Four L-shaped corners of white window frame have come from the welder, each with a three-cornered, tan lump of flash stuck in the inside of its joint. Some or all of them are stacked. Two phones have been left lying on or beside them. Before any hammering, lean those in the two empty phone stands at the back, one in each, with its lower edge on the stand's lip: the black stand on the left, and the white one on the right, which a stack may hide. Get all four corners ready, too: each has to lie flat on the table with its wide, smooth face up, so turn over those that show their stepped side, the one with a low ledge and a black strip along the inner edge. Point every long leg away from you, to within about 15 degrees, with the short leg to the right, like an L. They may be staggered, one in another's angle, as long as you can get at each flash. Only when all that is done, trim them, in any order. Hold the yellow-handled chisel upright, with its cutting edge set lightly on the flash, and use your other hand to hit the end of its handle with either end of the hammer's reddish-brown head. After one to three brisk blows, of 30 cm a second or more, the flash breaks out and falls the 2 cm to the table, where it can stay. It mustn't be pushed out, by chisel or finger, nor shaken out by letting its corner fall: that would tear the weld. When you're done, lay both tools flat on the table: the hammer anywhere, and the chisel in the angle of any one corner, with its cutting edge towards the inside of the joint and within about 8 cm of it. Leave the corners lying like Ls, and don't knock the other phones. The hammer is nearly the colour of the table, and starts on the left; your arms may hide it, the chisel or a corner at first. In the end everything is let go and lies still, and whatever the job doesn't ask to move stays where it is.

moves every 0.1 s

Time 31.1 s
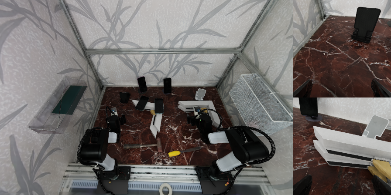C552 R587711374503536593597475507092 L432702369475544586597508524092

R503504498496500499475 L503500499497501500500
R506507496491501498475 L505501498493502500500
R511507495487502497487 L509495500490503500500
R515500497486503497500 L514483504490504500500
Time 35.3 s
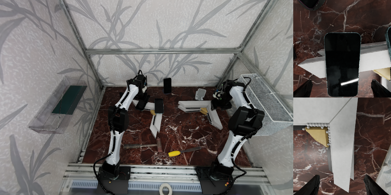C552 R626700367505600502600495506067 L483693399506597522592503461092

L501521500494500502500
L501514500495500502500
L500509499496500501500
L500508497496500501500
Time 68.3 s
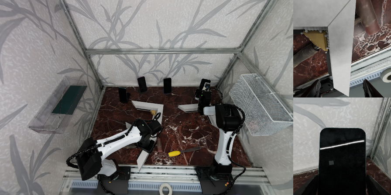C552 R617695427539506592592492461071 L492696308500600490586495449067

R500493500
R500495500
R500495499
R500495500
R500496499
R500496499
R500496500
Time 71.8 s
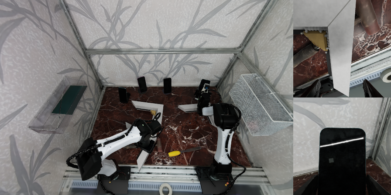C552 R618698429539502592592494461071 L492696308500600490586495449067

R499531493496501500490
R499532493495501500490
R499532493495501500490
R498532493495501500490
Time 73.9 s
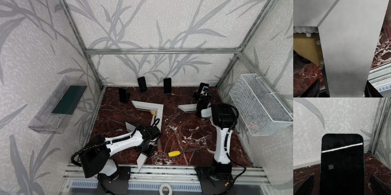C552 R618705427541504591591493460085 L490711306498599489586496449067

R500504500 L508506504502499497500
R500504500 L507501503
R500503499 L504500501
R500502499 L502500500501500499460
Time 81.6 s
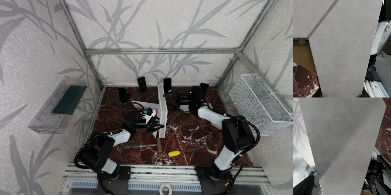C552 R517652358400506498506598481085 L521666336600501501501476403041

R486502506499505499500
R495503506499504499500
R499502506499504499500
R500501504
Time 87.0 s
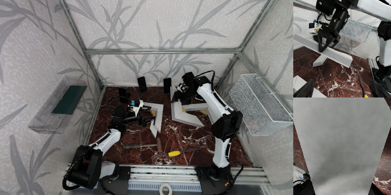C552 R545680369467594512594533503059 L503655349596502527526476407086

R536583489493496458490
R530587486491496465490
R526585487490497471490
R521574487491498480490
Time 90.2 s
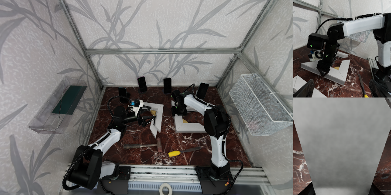C552 R556719365504600504600496507059 L503655349596502527526476407086

R501523498
R501525498
R501524499
R500522499
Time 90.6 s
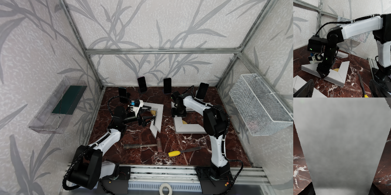C552 R556723364504600503600496507059 L503655349596502527526476407086

R500521499498500499490
R500520498
R500518498
R499515498
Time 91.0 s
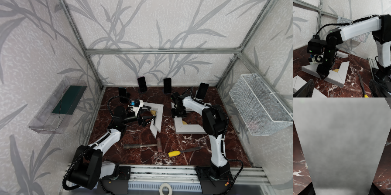C552 R557725364506600503600494507059 L503655349596502527526476407086

R498514498498500501532
R498514498498500501532
R498514498498500501521
R498514498
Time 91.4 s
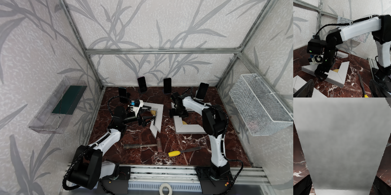C552 R557726365505600503600494507090 L503655349596502527526476407086

R499513498
R500510497
R500498498
R501491499500500500500
R501483499 L493504503496496501500
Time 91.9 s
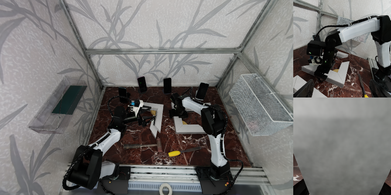C552 R556727364505600502600495507090 L503655349596502527526476407086

R501474499 L486507506492492502500
R501461497 L474512511486485505500
R501449498501500500500 L467516514481479506500
R498436498 L458520519477473508500
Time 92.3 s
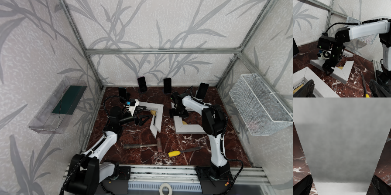C552 R557723363506600499600494507090 L495655351592507540540469414086

R494426497503501500500 L452525522475469509500
R481420496507505501500 L447525525475467510500
R469421491509508501500 L444520526476466510500
R454432484510511500500 L449509525481469509500
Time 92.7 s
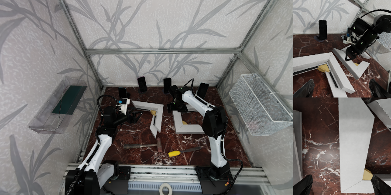C552 R548705364504600504600495504090 L478661357573525563567456440086

R445443480511514499500 L453502522485473508500
R444462480512514499500 L463502517488478507500
R446479482512514498500 L470502514490482506500
R459501488509512497476 L482501508493488504500
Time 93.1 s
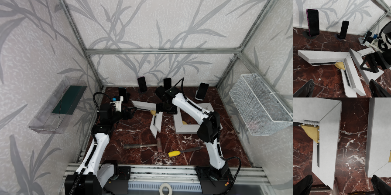C552 R527695357504599515600496498084 L467662361557537574580455461086

R468512496509511497476 L489500506496493503500
R480514502508510498488 L494498504498496501500
R487510507508509499500 L496495504499497501500
R495504508507507499500 L496494504
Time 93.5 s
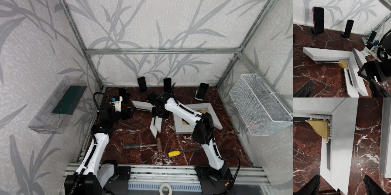C552 R519701355507598518600494492066 L465663361553540575582455465086

R499500508506505499500 L497493504
R501497506505504499500 L498494504
R501496505504503499500 L499497503
R501496504504502499500
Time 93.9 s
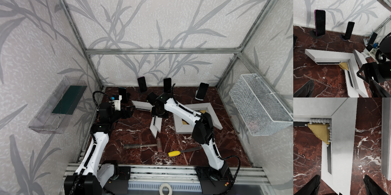C552 R519702356508598519599494489066 L465662362552540575583456466086

R501496504503502499500
R501496503503501499500
R501496502
R500496501
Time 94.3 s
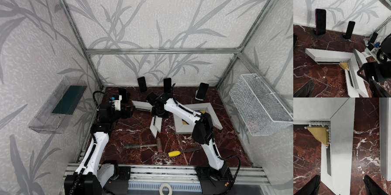C552 R519702357509597521599493488066 L465662362552540575583456466086

R500497501
R499497501
R499497501
R499497500
R499497500
R499497500
R499497500
R499497500
R499497500
R499497500
R499504502
R499512503
R500522505
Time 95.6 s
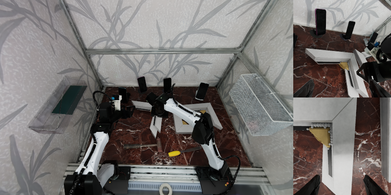C552 R518703358509597523599494488066 L465662362552540575583456466086

R502532505
R503536506
R501537508
R501533508
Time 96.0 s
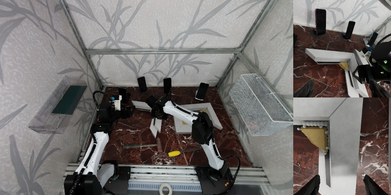C552 R518710358508597523599494488066 L465662362552540575583456466086

R502532508
R504526506
R505522503
R506518501497500498500
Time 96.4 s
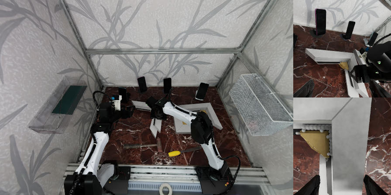C552 R517713360507597525599496488066 L465662362552540575583456466086

R507517500497500498500
R507517500497500497460
R508517500497500497460
R505515500497500498479
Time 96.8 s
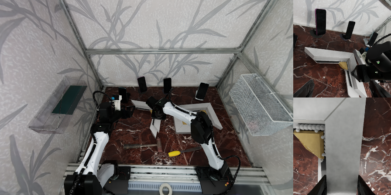C552 R517714360507597525599496487042 L465662362552540575583456466086

R505514499497500498485
R505514499497500498485
R504514499497500498485
R504503499498500499490
R504493499
R504478499500500500490
R504464498501500501490
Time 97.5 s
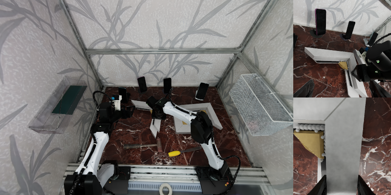C552 R518714361508597524599495488042 L465662362552540575583456466086

R504449497502500502490
R502436497504500504490
R499422498506500508490
R495412498508500512490
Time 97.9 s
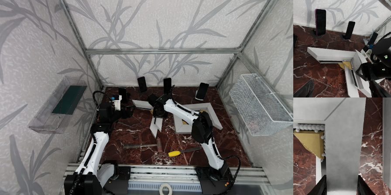C552 R520706359510597521599493488042 L465662362552540575583456466086

R491401488506498524490
R488392477503497535490
R487395468502495546490
R485404464503493553490
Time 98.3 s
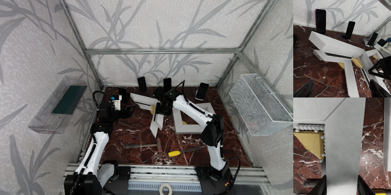C552 R519690355490598517599512488042 L465662362552540575583456466086

R485423462503491555490
R480434465503490556490
R477440469505490557490 L508497497504505499500
R477439471507490557490 L517493494507510498500
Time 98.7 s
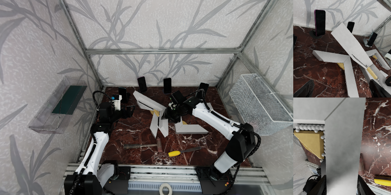C552 R522684338450586506585550483042 L465661362553539575582456464086

R478438474509491555490 L531489488514519496500
R479436477511491552490 L543488482519525495500
R479437481512492549490 L553490475522531494500
R482439483512492545490 L556487472524533494500
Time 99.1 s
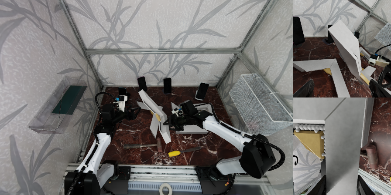C552 R521684329424565503563574477042 L478657359572523566568459439086

R483441485513492541490 L554488473524533494500
R485441486514491539490 L551492474522531494500
R486441487516491536490 L545497475518528495500
R487442486516490535490 L540500475515525495500
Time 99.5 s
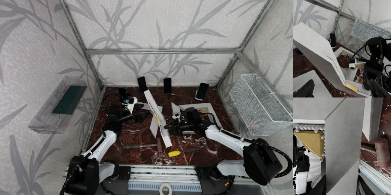C552 R521685324412547502545585471042 L495654354590507543543470415086

R488442487517490532490 L530502478511519496500
R490444486518490531490 L522504481507515497500
R491446487519491529490 L512506487503509499500
R493450488519491527490 L505507491500505500500
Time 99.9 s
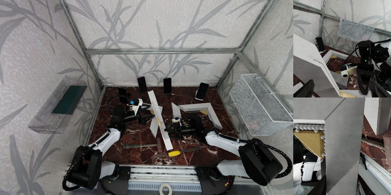C552 R520685320405532501530590470042 L503652350596501529528477407086

R493455489518492524490 L501508494
R494460490517492521490 L501509496
R495463491515493518490 L501510497
R495465492514493516490 L500510498497500501500
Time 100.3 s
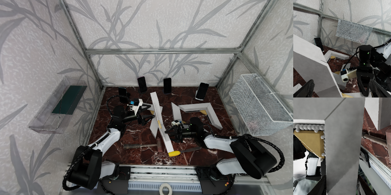C552 R520687317403523499522592467042 L503652349596500528527478406086

R494461494515494515490 L500510498497500501500
R494460496517494513490 L500509498
R494458497518494512490 L500506499
R494459497518494512490 L500504499
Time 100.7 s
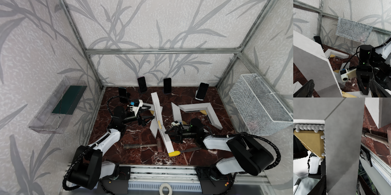C552 R520686317402520498520592465042 L503654349596501527527477407086

R494461497518494511490 L500503500
R494461498518495511490 L500502500
R495464499516495510490
R496468501515497508490
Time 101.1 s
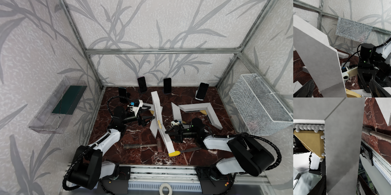C552 R520682316401516496516595472042 L503654349596501527527476407086

R496474502512498507490
R497483502508500504490
R498494501504500502490
hold
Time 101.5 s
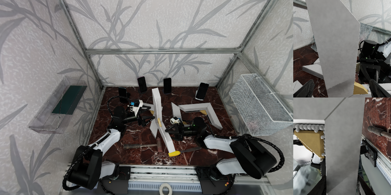C552 R520676316401511495511598481042 L503655349596502527527476407086

R500502502
R500503502
R500503502
R500503502
R500503502
R500503502
R500503502
R500503502
R500503501
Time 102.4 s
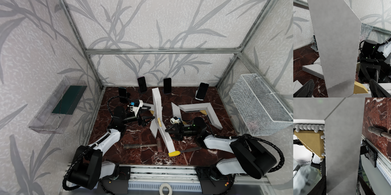C552 R520676316401511496511598481042 L503655349596502527527476407086

R500503501
R500502501
hold
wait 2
L504501503499500498500
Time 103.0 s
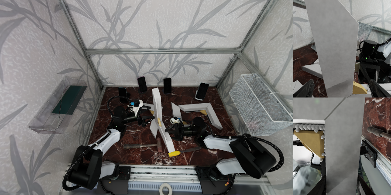C552 R519677316401511496512597481042 L503655349596502527527476407086

L508504507498499497500
L518504511498499497500
L525501514499498497500
L525494513501498497500
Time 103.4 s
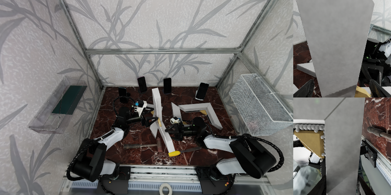C552 R519677316401511496512597480042 L510660350597503525524471407086

L521487515503497497500
L511484513504496497500
L505486511504496497500
L501489509503496497500
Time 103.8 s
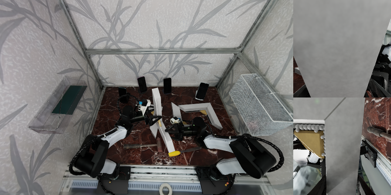C552 R519677316401511496512597480042 L513659351597502526526472408086

L500489508503497497500
L500490507502498497500
L501491506502499498500
L500491505
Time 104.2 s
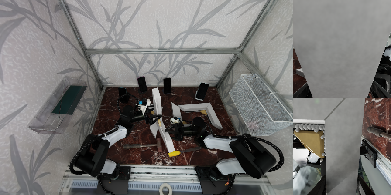C552 R519677316401511496512597480042 L514657353596501527526472408086

L500493503
L500496501
L499499501
hold
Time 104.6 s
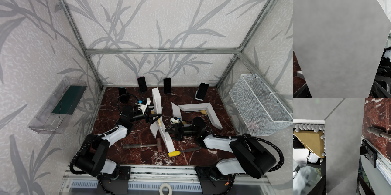C552 R519677316401511496512597480042 L514656353596500528527473407086

hold
L500500500500500500460
L500500500500500500460
L500500500500500500478
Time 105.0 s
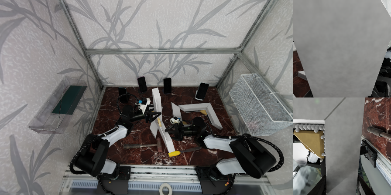C552 R519677316401511496512597481042 L514656353596500528527473408059

L500500499500500500487
L500500499500501500486
L500500499500501500486
R502517497489501495490 L500484498505500497490
R504534494479502490490 L500468497510500493490
R504533494479502490533 L499468498510500494490
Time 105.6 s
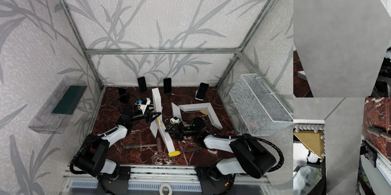C552 R519677316401511496512597480046 L514656353596500528527474407059

R504533494479502490533 L499469498510500494490
R504531494480501491523 L499470498510500494490
R504527494483501492500 L499474497508500495490
R504524494485501493500 L499477497507500495490
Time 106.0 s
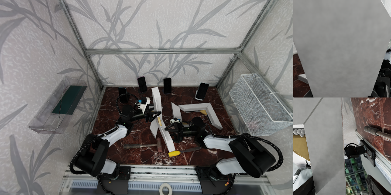C552 R519679316401514496514596475074 L514654353596497528527476407059

R504523494485501493500 L499477497507500495490
R511523494485501493500 L495478497507500496490
R518523494484501493500 L491479497507500496490
R527522493486500493500 L485481496506501496490
R534521494487500493500 L478482496506500496490
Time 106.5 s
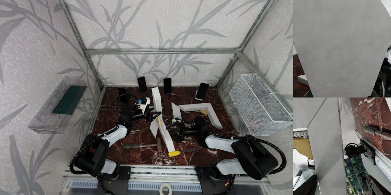C552 R524680318401515497516594471075 L513652353596496527525477406059

R525522494496500492509 L476490498501498499490
R510515493508498494509 L481504498495497503490
R498510497523496492505 L485523498486497509490
R494510504532497490500 L483538501479495513490
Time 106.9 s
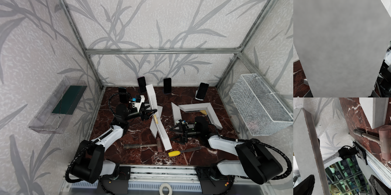C552 R528686317403524499523594474083 L506647353595495530528479407059

R492508512539497487500 L479544504477493515490
R491507516543497485500 L477544504477492516490
R491506517544495483500 L476542504478492517490
R492507517543493482500 L475538504479492517490
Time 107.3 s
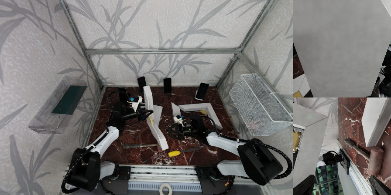C552 R524692322407536507537592511083 L499655356592512538539468414059

R493506517542490481500 L473537503479491518490
R493508516541489480500 L471539501478491519490
R493510515539486478500 L469542499476491520490
R494513514537485477500 L467544497475491521490
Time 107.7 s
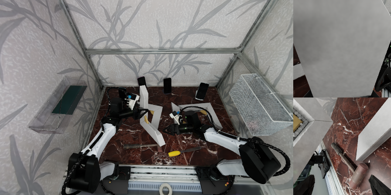C552 R522695328414549514549573548083 L491660360583532545555463425059

R495511514535483477500 L462548497472489523490
R495511513535481477500 L458554497469487525490
R495510513533479476500 L452560499466486528490
R495509512532477476500 L448563497464485530490
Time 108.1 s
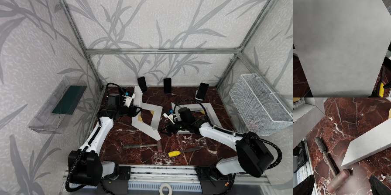C552 R521700333424562517550541576083 L478668365565558549574464443059

R496509512530476476500 L446562495463484530490
R497509511529475476500 L446559492463484530490
R497509510527473475500 L446557490462484529490
R497509510526472475500 L445556488461484528490
